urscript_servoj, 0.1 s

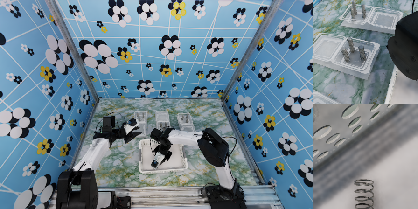R joints 50 121 82 -52 -24 -93, 200 29 19, -31 25 -92, 62 79 0, 25. L joints -4 82 53 -19 54 49, 330 146 190, 32 -83 -45, -94 -32 -9, 35. Camera -74 84 878, 66 -7 -75, -10 -99 1
servoj([0.8663, 2.1180, 1.4381, -0.9021, -0.4106, -1.6208]) # right
rq_move(187) # right
servoj([-0.0704, 1.4297, 0.9176, -0.3328, 0.9389, 0.8483]) # left
rq_move(160) # left

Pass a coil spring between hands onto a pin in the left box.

rq_move(194) # right
